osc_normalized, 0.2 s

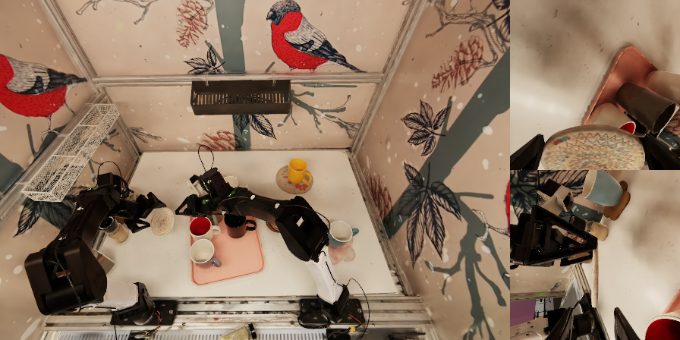R 280 200 168, -9 90 -42, 36 -36 -86, 37. L 287 305 137, 28 -43 -86, 57 -65 51, 89. Camera -127 -65 877, 65 1 -76, -1 -100 -1

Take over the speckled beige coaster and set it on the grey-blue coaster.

[-0.004, 0.060, -0.033, 0.000, 0.000, 0.000, 0.21, 0.002, -0.004, 0.004, -0.007, -0.001, 0.003, -0.86]
